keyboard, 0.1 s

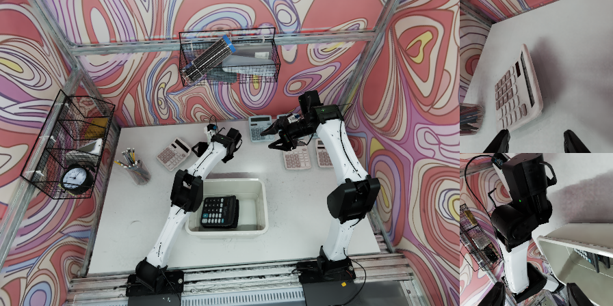R 118 703 531, -80 60 10, 51 75 -42, 47. L -165 921 646, -74 50 45, 66 66 35, 44. Camera 997, -2 83 56, 100 2 0

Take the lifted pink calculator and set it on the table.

R> x1 L> x1
